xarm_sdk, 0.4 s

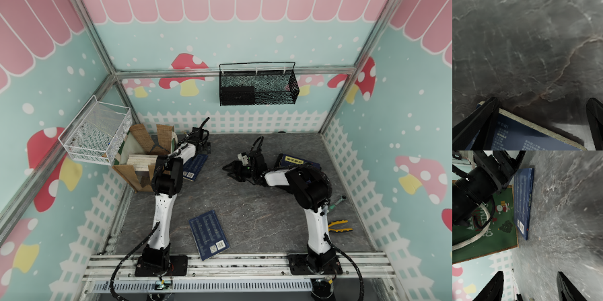R 410 39 71, 28 87 -40, -6 -40 -92, 54. L 608 200 21, 62 0 -79, 2 -100 1, 90. Camera -129 47 890, 64 0 -77, -1 -100 0
right.set_servo_cartesian([410.0, 38.9, 70.6, -113.6, -3.2, -16.2])
right.set_gripper_position(492)
left.set_servo_cartesian([607.8, 199.9, 20.9, 179.3, -38.0, 1.4])
left.set_gripper_position(820)

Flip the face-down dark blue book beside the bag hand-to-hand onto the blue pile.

right.set_servo_cartesian([410.0, 38.9, 70.6, -113.6, -3.4, -16.2])
left.set_servo_cartesian([556.6, 202.8, 2.0, 179.5, -28.4, 1.3])
left.set_gripper_position(825)
